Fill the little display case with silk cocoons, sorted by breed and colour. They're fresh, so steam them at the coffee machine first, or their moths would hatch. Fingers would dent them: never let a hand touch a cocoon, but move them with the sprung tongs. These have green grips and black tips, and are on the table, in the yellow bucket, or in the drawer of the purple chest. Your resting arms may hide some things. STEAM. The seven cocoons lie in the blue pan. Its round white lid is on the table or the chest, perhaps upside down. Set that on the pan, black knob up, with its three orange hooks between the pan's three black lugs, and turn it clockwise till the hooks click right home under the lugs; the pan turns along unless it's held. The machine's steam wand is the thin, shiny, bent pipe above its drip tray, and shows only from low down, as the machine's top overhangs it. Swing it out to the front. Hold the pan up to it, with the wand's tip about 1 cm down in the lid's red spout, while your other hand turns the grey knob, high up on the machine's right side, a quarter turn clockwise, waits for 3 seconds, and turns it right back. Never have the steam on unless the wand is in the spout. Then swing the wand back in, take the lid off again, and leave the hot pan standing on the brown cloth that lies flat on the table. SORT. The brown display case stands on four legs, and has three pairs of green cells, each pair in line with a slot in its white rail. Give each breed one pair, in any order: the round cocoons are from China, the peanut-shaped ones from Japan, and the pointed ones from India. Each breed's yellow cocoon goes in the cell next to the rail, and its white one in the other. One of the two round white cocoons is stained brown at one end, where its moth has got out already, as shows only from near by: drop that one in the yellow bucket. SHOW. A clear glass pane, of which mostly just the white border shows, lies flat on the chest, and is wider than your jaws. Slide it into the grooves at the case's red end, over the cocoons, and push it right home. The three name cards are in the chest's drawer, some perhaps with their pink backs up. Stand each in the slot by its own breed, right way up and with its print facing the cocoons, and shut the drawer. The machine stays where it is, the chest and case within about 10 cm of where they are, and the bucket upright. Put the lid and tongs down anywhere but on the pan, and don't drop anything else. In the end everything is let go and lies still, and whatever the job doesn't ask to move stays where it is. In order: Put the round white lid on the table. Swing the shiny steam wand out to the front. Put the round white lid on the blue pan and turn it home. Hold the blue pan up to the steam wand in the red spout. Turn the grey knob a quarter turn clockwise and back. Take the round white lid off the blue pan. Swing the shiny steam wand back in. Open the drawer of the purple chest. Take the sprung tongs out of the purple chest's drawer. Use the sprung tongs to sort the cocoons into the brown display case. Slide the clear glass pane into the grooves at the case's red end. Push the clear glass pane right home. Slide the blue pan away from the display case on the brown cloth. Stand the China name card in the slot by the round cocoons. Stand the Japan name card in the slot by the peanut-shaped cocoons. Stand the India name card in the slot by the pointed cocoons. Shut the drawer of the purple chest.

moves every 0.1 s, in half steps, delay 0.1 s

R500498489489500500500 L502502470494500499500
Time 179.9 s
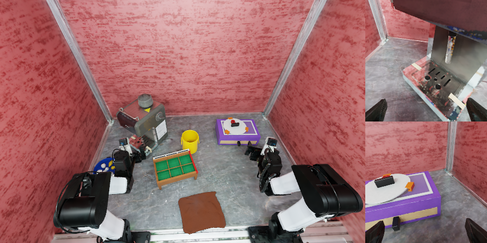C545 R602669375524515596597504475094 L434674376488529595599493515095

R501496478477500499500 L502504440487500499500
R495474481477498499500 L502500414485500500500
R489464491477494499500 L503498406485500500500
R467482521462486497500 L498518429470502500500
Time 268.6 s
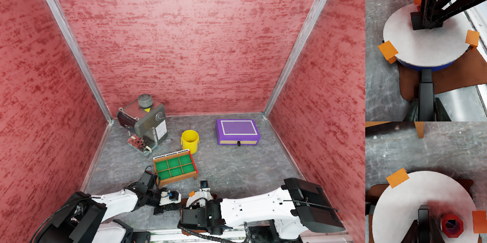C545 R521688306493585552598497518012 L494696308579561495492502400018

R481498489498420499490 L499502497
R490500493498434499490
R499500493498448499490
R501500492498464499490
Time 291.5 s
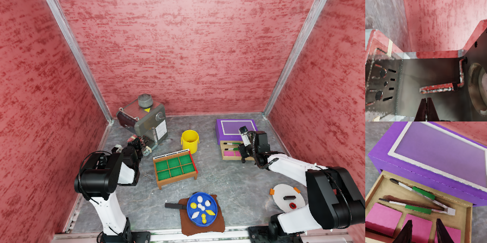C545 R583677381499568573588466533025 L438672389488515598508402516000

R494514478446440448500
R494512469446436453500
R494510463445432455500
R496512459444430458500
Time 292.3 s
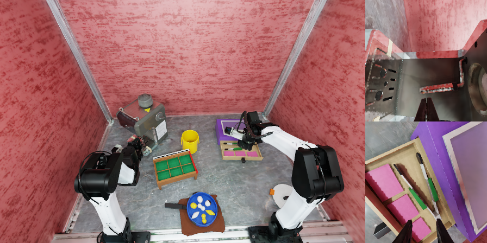C545 R582678382499593538531464588025 L438672389488515598508402516000

R503538482452426475500
R504534491461442483500
R503526497470456489500
R500512489478474495500
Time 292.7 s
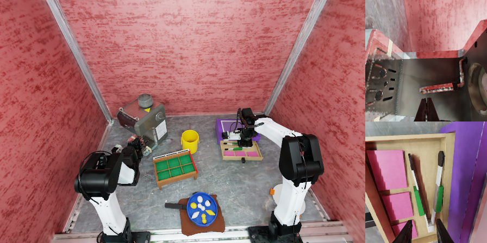C545 R582684385500597522500478597025 L438672389488515598508402516000

R499502482484484497500
R498498475485492500500
R497498477487496501500
R498496480487498501500
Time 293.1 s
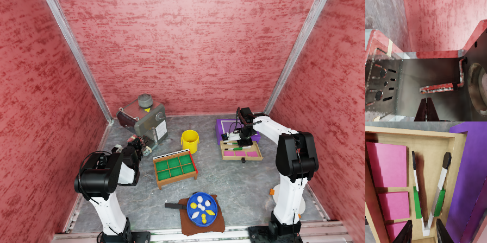C545 R583684385500598520494480598025 L438672389488515598508402516000

R497498481488498502500
R499498482489498500500
R499504482491500501500
R499504487494500499500
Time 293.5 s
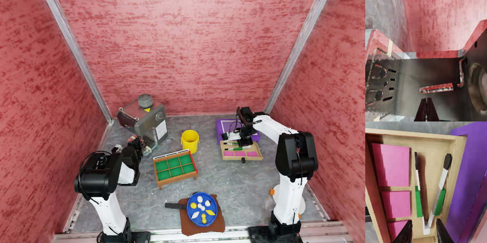C545 R582684384500598517493483598025 L438672389488515598508402516000

R499502493
R499502497
hold
hold
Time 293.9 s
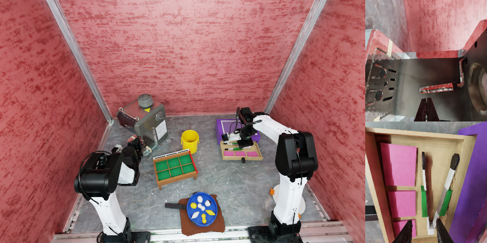C545 R582684383500599515493485599025 L438672389488515598508402516000

hold
R498514510504500502500
R497526516506500502500
R498526514
R498534510
R499534506
R500534504
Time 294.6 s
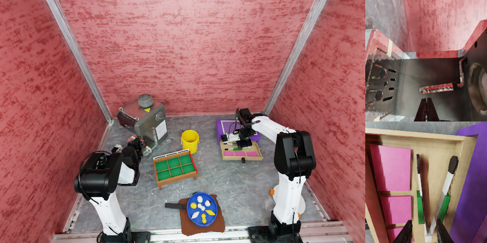C545 R582688385499599517493483598025 L438672389488515598508402516000

R501528503
R502522501
R501522498500502500500
R502524496
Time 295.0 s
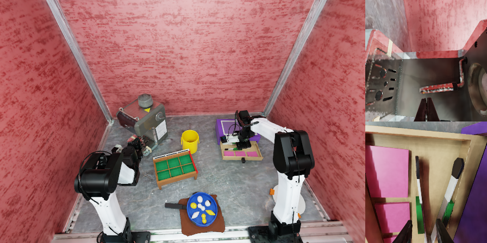C545 R582691385499599517493483598025 L438672389488515598508402516000

R502526496497502501500
R502526494
R502520494
R502514494
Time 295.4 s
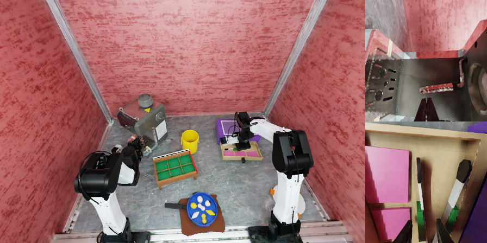C545 R582693385499599515493484599025 L438672389488515598508402516000

R502510496
R503508499
R503508497
R502508496
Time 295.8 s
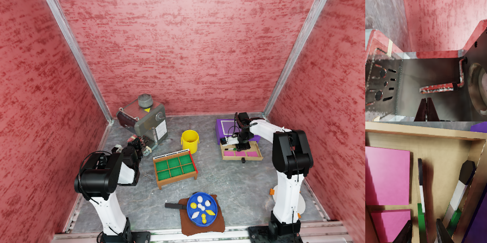C545 R582694385499599516493484599025 L438672389488515598508402516000

R503504499
hold
hold
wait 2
R502500501498500499474
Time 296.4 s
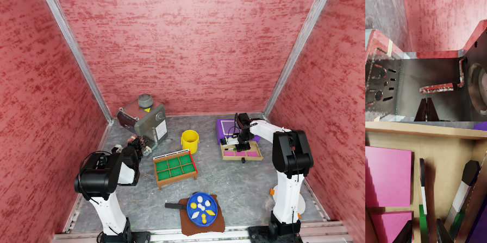C545 R582695384499599515493484599025 L438672389488515598508402516000

R500500500498500499474
R500500500498500499490
R500500500498500499490
R500500500498500499490
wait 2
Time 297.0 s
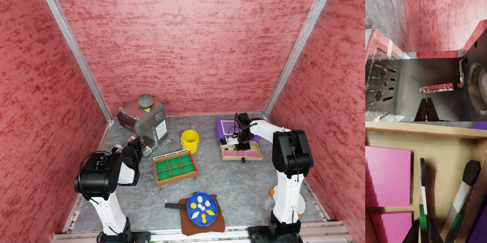C545 R582695384499599515494485599010 L438672389488515598508402516000

hold
hold
R501478487496500498490
R503456473494500498490
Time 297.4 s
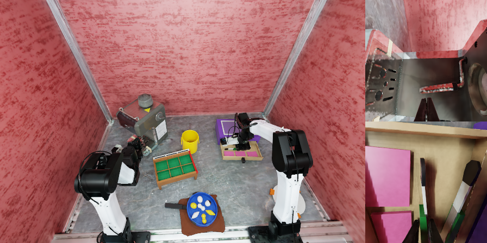C545 R582695384499599515494485599009 L438672389488515598508402516000

R502430470494500498490
R503406473
R496384483508510501490
R492374488515520504490
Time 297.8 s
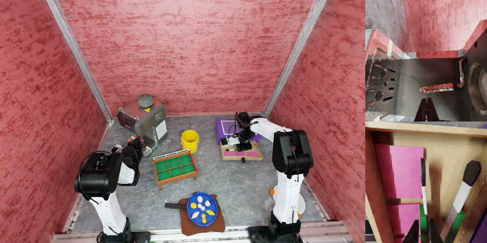C545 R583690381499600509494491599009 L438672389488515598508402516000

R478398471511560509490
R464428452504594515490
R457458438498614519490
R453476427496620520491
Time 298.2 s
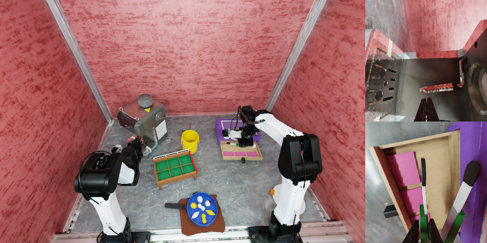C545 R580678377499599513530488594009 L438672389488515598508402516000

R457484427497624518490
R461484433497624516491
R464484437500624515491
R466486437500624515491
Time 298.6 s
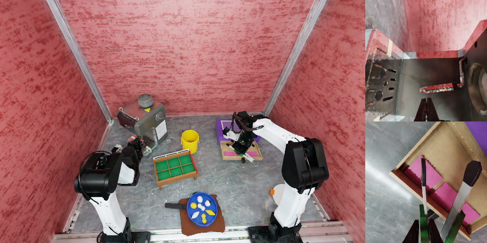C545 R574679366500600508578495562009 L438672389488515598508402516000

R470490437501624513491
R471492440502624512491
R474496443502624510491
R475498446504624511491
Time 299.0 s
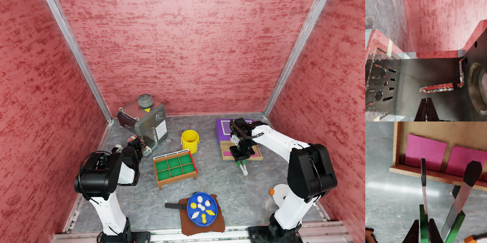C545 R570681355502600503600498507009 L438672389488515598508402516000

R477502447505624509491
R479506447506624507491
R485516450505616504491
R489524450506608502491
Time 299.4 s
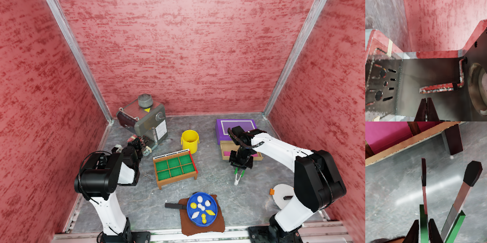C545 R568685345502600499587498451009 L438672389488515598508402516000

R495522456504580500491
R497514466504556500491
R496500485508532501491
R495494496510518502491
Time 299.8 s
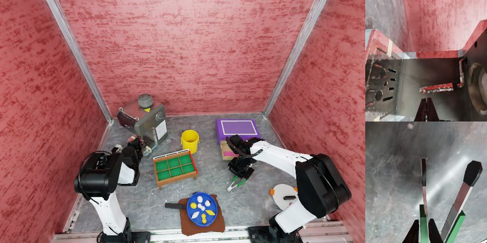C545 R568690339503600495566494425009 L438672389488515598508402516000

R495488502510508502491
R495488502510502502491
R496488500510498502491
R496488498510498502491
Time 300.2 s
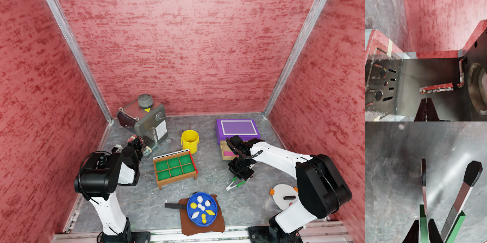C545 R568690339503600496563495422009 L438672389488515598508402516000

R496490498508498501491
R500494500
hold
hold
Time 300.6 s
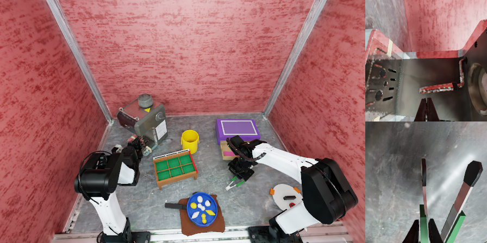C545 R567688339501600500563499422009 L438672389488515598508402516000

hold
hold
hold
hold
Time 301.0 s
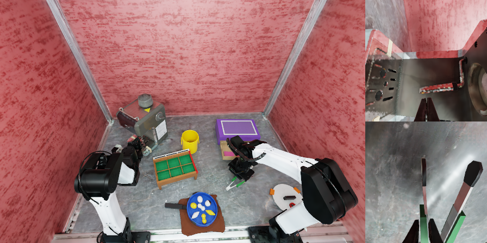C545 R567688339502600500563499422009 L438672389488515598508402516000

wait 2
R500516500493498497491
R500530500488498493491
R499538502484496491491
R498530504488496493491
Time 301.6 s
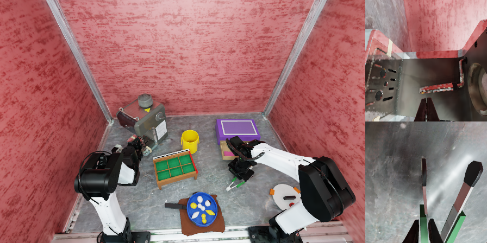C545 R568692338505600495563493423009 L438672389488515598508402516000

R495520511493498497491
R494514515496496498491
R493518517
R494520513494496498491
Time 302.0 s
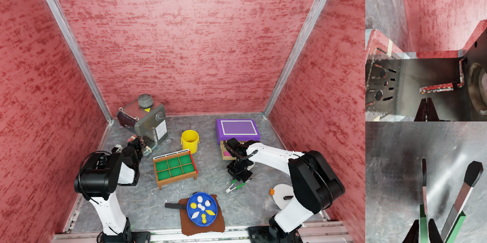C545 R568695338507599492564489424009 L438672389488515598508402516000

R495518511
R496518509
R497516507
R498514506
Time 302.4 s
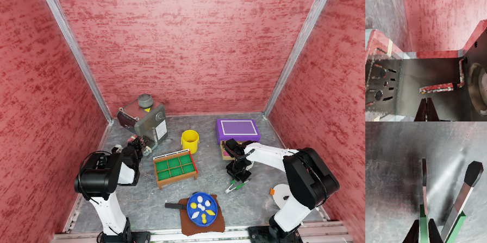C545 R567697339507599491564488424009 L438672389488515598508402516000

R499512502
R501512498494498498491
R502512496493498497491
R502512496493498497491
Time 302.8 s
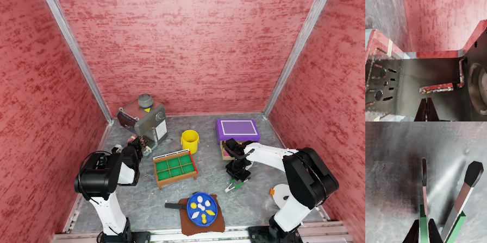C545 R567697339507599492564489424009 L438672389488515598508402516000

R502510496494498498491
R501504498
hold
hold
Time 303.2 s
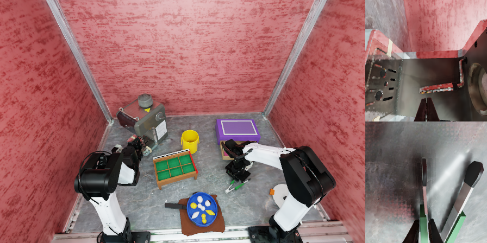C545 R567699339508599490564487424009 L438672389488515598508402516000

hold
hold
hold
hold
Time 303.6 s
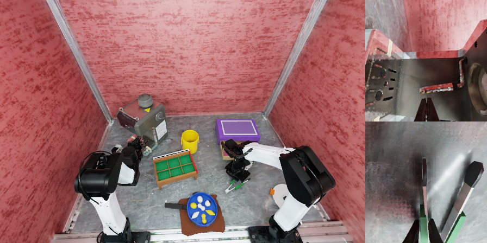C545 R567698339508599490564487425009 L438672389488515598508402516000

hold
hold
hold
hold
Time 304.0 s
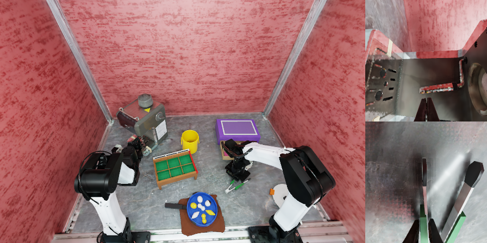C545 R567698339508599490564487425009 L438672389488515598508402516000

hold
R499500502500500500515 L501494468502498501540
R499500502500500500515 L503490436501498503540
R500500500500500500512 L510494411496502531540
L512494412494506560516
R505470489494500498500 L519496425495510583509
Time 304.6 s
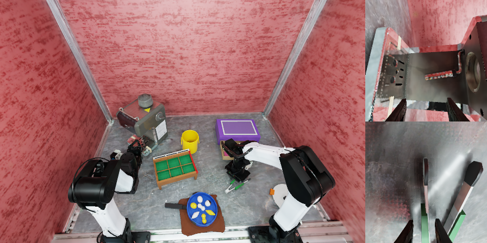C545 R567698339508599490564487425023 L440672376489516598518403518054

R509438480489500495500 L523498436494514595500
R499414502496502498500 L535478454504518597500
R491400527507502505500 L541454465514520595500
R482420566520506519500 L564430484526526587500
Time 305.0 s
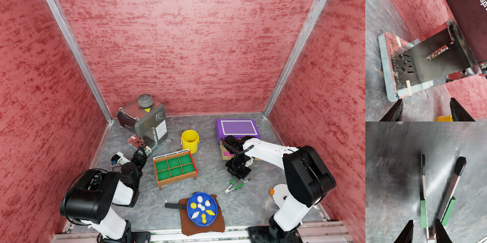C545 R566689341508599489564486425023 L447670367495514599559421514055

R478442597528510532500 L580418495531530581500
R488456623533514540500 L605412508535536571500
R495458648539516545500 L622408520535540561500
R505456661545516543500 L641426532528542551500
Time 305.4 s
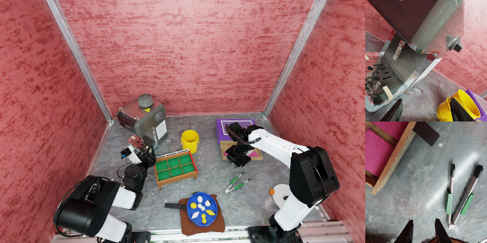C545 R565680357494600502559505420023 L462658367512499599583446489055

R510452663548514540500 L653452535517542546500
R523444660551510537500 L660492532501540544500
R533436660552508535500 L662528533490536544500
R550432657555508530500 L664552525482534542500
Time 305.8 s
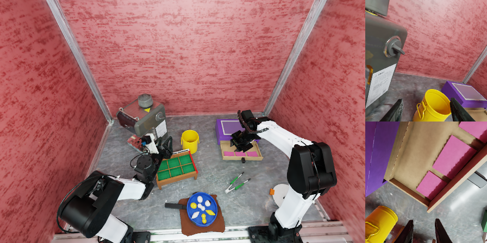C545 R571674379480595524549530418023 L488648372535493593586464464055

R561430652554506527500 L662564517479534543500
R576436642553506523500 L662568504480532541500
R588442636553504518500 L658568496480532541500
R604456623550506515500 L658574483480532541500
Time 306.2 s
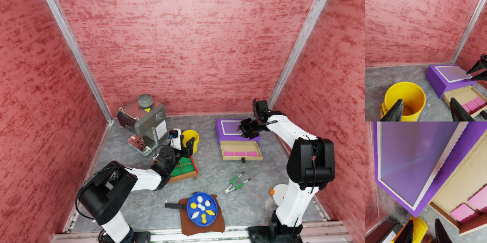C545 R584667398474586544538551423023 L516653373553506585583476450055

R614464614548506510500 L653576474480530541500
R621480598543506507500 L646586458480530541500
R625490584537508505500 L639594449479528543500
R605498565529506504500 L627608437480528546500
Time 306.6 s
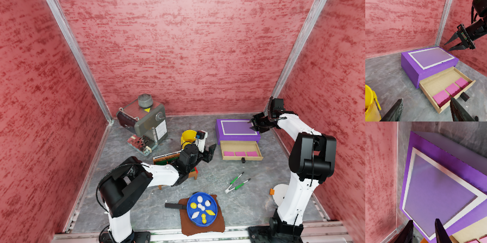C545 R605669411475579557530562427023 L542659367566521572575485436055

R583500549523504501500 L617616430479526548500
R546488535522500501500 L603624422481526549500
R522476529520496500500 L593626416481524550500
R508470527520494500500 L578620414484522548500
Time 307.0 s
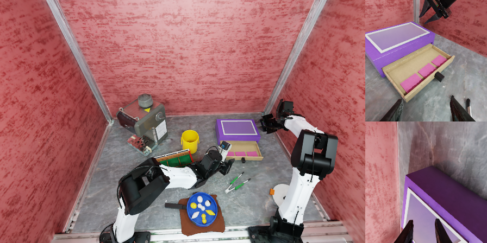C545 R614672414478577559526564427023 L563673353572540558565493424055

R507470525519496502500 L571612415487522545500
R507474525517496501500 L553590433492516534500
R508474523517496501500 L539572454493510525500
R508478521515498500500 L515550480497504516500
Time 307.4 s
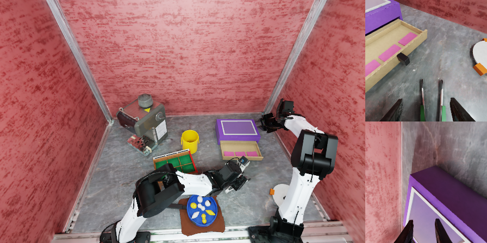C545 R614671415476575562527566430023 L575684338571553546555498416055

R509484515511498500500 L504534500500498511500
R507490509507500499500 L495528511501496509500
R502496505 L497526512499496508500
L498524510499496506500
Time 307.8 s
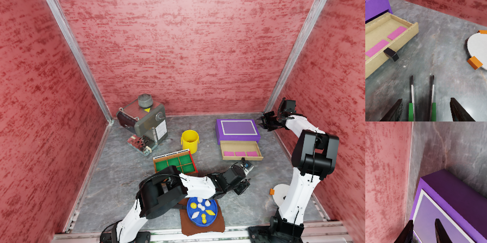C545 R615668417476572566527570434023 L575685337571555545554499416055

R498504499 L498524510499496506500
R499504497 L496522509499498506500
R499504497 L497516507
R499504497 L498506506
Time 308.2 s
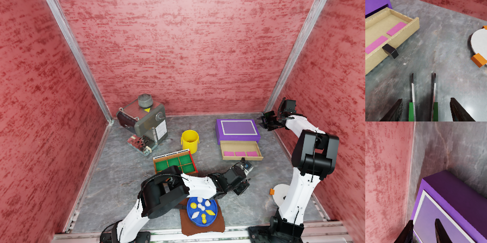C545 R615668417476571566528570434023 L575688337569557545554500416055

R499504497 L499498506
R499504497 L500496504
R499504497
R499504497
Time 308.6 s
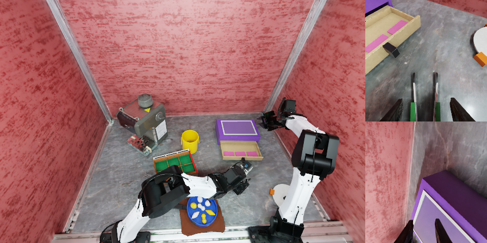C545 R615668417476571566528570434023 L575688338569557545555501416055

R499504497
R499504497
R499504497 L504516502502500496500
R499504497 L507530503
R500504496 L507534503502500494500
R502504496 L504534502
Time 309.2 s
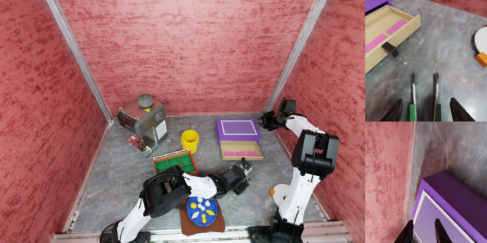C545 R615668417476572566528570434023 L576692338569557545555501416055

R502504496 L502524501
R499504497 L500518500
L498518499
L494524498499500502500
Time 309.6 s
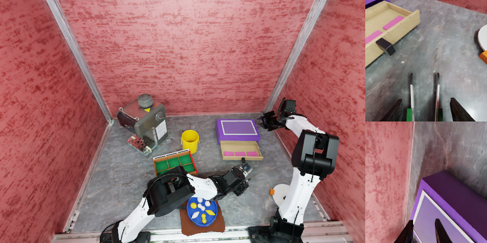C545 R615668417477572566528570434023 L577694339570555546555500416055

L492528499
L491530496
L491530496
L491524496
